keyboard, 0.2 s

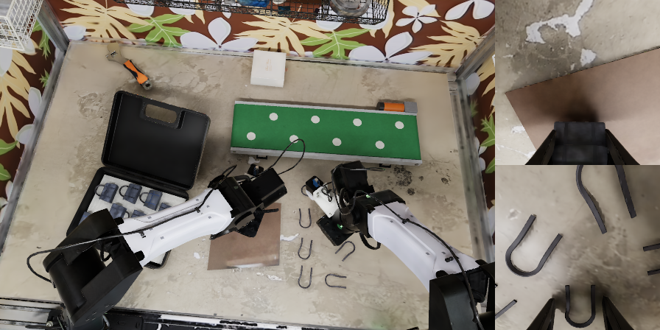R 213 860 191, -8 99 10, 79 0 61, 46. L -8 842 201, 2 99 14, 93 3 -37, 44. Camera 875, 1 93 37, 100 -1 0

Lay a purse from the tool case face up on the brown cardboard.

R> x1 L> r1 s3 i6 l2 x11
